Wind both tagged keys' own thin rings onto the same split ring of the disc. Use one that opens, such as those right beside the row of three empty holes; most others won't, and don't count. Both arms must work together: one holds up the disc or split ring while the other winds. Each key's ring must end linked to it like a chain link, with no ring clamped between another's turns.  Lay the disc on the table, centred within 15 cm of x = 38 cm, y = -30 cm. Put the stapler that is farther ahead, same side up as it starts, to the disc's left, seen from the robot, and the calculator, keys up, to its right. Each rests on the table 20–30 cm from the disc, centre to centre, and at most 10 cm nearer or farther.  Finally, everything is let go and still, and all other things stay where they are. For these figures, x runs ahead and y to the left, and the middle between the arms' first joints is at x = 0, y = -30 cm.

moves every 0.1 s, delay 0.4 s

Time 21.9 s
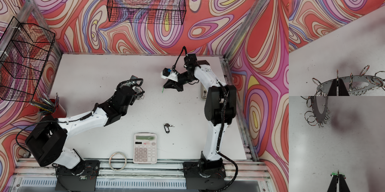C560 R532704377427568505510504599003 L485688371517539591590531470002

R503484495500522503500 L524484473504527482498
R502484494499522504500 L524484472504528483498
R501485493499521504500 L525484471504528483498
R501485492499521504500 L525482470505528483498
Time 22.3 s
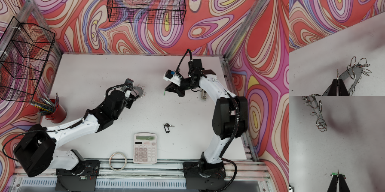C560 R534700371427567517527505596003 L487685364536534587588519456002

R502484493499521504500 L525481469505529482498
R502485493499521503500 L524481468505529482498
R502485494499521503500 L523479467505529482498
R500488494499521503500 L523478466506529482498
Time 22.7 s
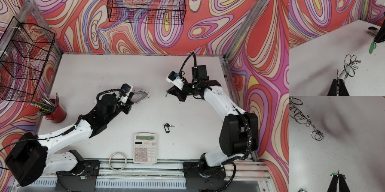C560 R535695364431565530545507589003 L491684356559529575577507437002

R499489494499521503500 L522477465506529482499
R497491495499520503500 L521477465507529482498
R497492497499520503500 L521478464506529482498
R497492498500520503500 L520482466504528484498
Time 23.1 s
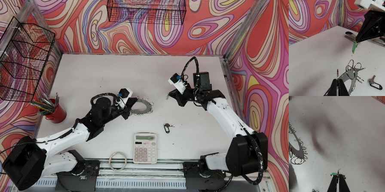C560 R536690358436564542560509579003 L496683347578521558560496420002

R497492498500520503500 L517485467502526485499
R496491498500520504500 L513486472498522487499
R496490498500520504500 L510487476494518489499
R497491498500521504500 L508489482488513493499
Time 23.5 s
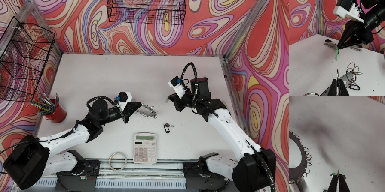C560 R534687352442564550572511569003 L502679338592508538539488409002

R498492497500521503500 L506492488483510496499
R499493496499521503500 L506494492479508498499
R500494495499522503500 L505491494477506499499
R500494495499522502500 L505491494476506500499
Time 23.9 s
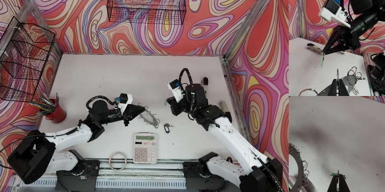C560 R531684346449563558581513557003 L505676331598501520520477405002

R500493495499522502500 L505492495476506500499
R501491496500523503500 L505495496475506501499
R501486496501523504500 L505497496474505501499
R499480497502523505500 L504497496474505501499
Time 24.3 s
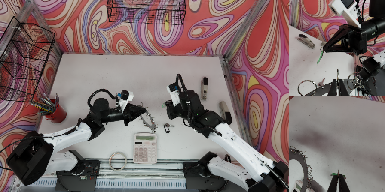C560 R528683341457563564588515545003 L506676330598506517517455413002

R499478497503523505500 L504496496474505501499
R499480497503524505500 L504495497474505501499
R499485496502524504500 L503494498474505501499
R498487497501523503500 L505496498476505501499
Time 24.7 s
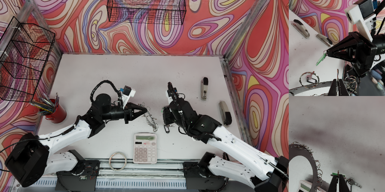C560 R527684336466566567593515533002 L507676330598512513518436425002

R498486498502522503500 L506500498477505501499
R500488502503517503500 L506502498484505500499
R498489503503514502500 L508503499488504500499
R496490504503512502500 L509500499492504499499
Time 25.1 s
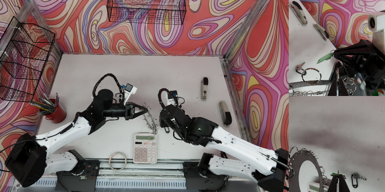C560 R525680331474565571597518518002 L508674329598518508519419444002

R491489504504510502500 L511497500495504498499
R490490505504508502500 L512496500497504497499
R490491506504506501500 L513497499499505497499
R489490507504505501500 L515497499501505497499
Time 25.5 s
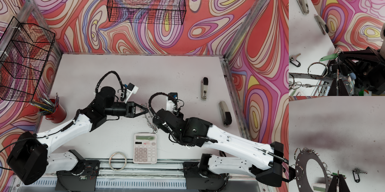C560 R524678329483566573598519506002 L509676329597522504522411460002

R487490507504504501500 L515494500503504497499
R490490506504504501500 L513492500504504496499
R492491506504504501500 L510490502505503496499
R494492506504504501500 L508491503505502496499
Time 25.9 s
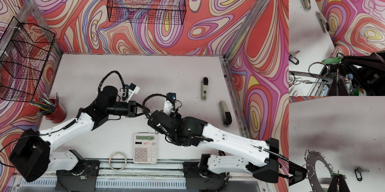C560 R522677329485566574598519502002 L510678329597524503523409466002

R495493507504504501500 L507491503505502496499
R494493507504503501500 L507492503505502496499
R494493507504503501500 L507492503505503496499
R495494505504503501500 L506492502505503496499
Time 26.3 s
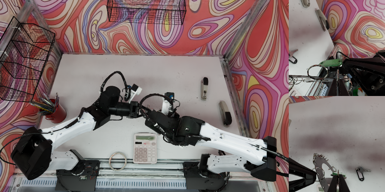C560 R521677329486566574598519502002 L512678329597524501523409466002

R496494504503502501500 L504492500504502497499
R497496503 L502494498503502497499
R498497502 L501496497502502498499
R498499501 L501498497
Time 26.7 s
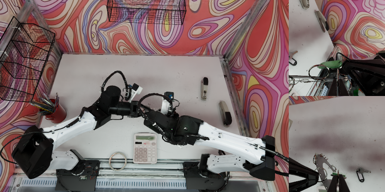C560 R520676330488565575598519500002 L513677330597523502522409465002

R498500500 L500500498
R498500500 L500501498
R498500500 L500502498
R498500500 L500502499
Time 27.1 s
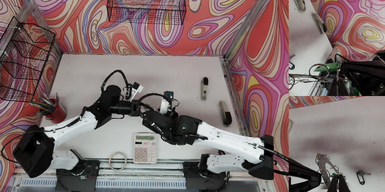C560 R520675330489563577598519499002 L514676330598520501519409462002

R498500500 L500502499
R498500500 L500502499
R498500500 L500502499
R498500500 L500502499
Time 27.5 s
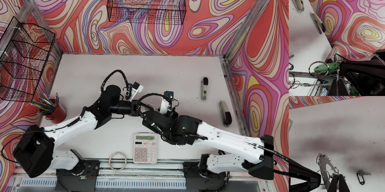C560 R520675330489563577598519499002 L514675330598520501519409462001

L499502500
L499503501
R502502498 L498503502
R503502498 L498503502
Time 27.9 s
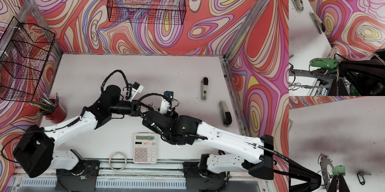C560 R519675330488563577598519499002 L514675329598520500518409462001

R503502499 L498503502
R504502499 L499502501
R504502499 L499502501
R503502499 L499502501
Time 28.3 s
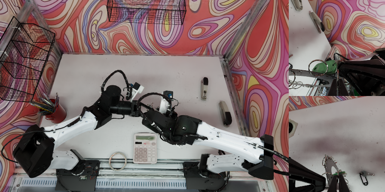C560 R518674331487562577598522500002 L514675329598520499518409462001

R502501500 L499502501
hold
hold
hold
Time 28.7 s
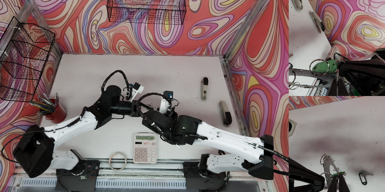C560 R519675330488563577598520499002 L514675329598520499518409462001

hold
hold
hold
hold
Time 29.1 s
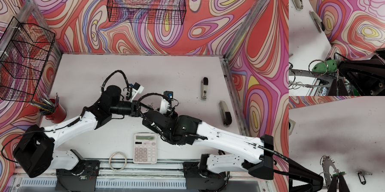C560 R519675330488563577598520499002 L514675329598520499518409462001

hold
hold
hold
hold
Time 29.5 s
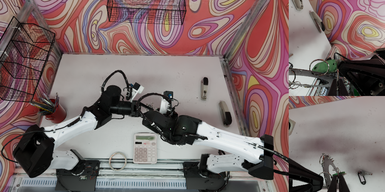C560 R519675330488563577598520499002 L514675329598520499518409462001

hold
hold
hold
hold
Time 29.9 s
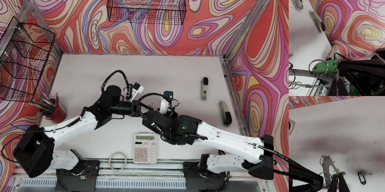C560 R519675330488563577598520499002 L514676329598520499518409462001

hold
hold
hold
hold
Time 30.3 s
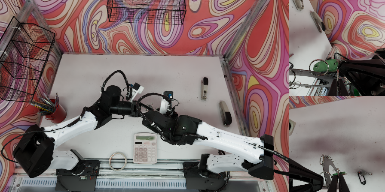C560 R519675330488563577598520499002 L514676329598520500519409462001

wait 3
R512502506499499499500
R523503512498497497500
R527509523498496496500
R523516529497494494500
R510518526497493494500
R502521528497491495500
R499522531497491496500
R498524534497491496500
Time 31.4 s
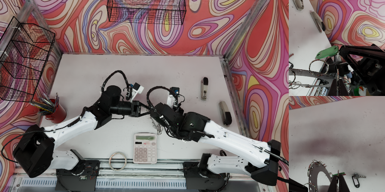C560 R527675335490564576598518498002 L514676329598520500519409462001

R499524537498492496500
R498523537498491497500
R498522537499491497500
R499522538499492497500
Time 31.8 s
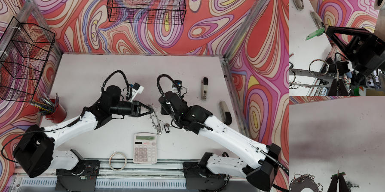C560 R533681347492568573599513499002 L514676329598520500519409462001

R498522538499491497500
R499519538499492498500
R498517540500492499500
R497513542502492500500
